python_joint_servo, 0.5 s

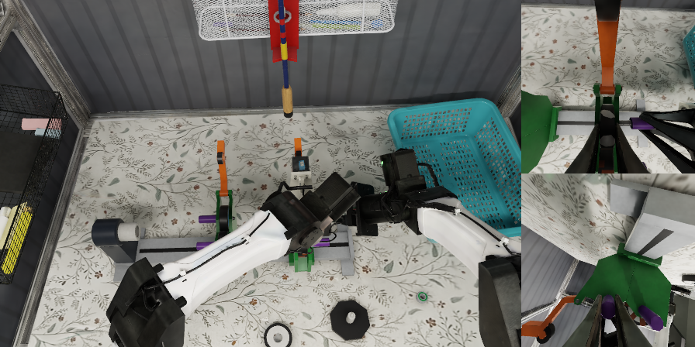R joints 12 105 66 -20 -44 105, 380 -93 115, 19 77 -61, -94 -3 -33, 17. L joints -51 121 105 -51 -26 -47, 371 -31 142, 56 2 -83, 2 -100 0, 18. Camera -16 -7 924, 53 7 -85, 2 -100 -7
right.servo_j([0.203, 1.828, 1.160, -0.350, -0.771, 1.838])
right.gripper.move(0.017)
left.servo_j([-0.883, 2.117, 1.827, -0.898, -0.462, -0.819])
left.gripper.move(0.018)

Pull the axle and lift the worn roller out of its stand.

right.servo_j([0.193, 1.819, 1.154, -0.358, -0.773, 1.832])
right.gripper.move(0.015)
left.servo_j([-0.883, 2.117, 1.827, -0.901, -0.462, -0.819])
left.gripper.move(0.017)
